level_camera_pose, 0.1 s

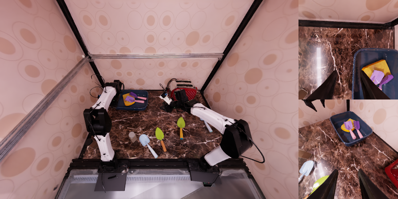R 107 601 437, -66 64 40, 53 1 85, 45. L -305 629 470, -41 90 12, 2 -12 99, 50. Camera 798, 0 77 64, 100 0 0
R527650359434564540553501585045 L424657367459590512502488599050

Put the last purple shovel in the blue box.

done
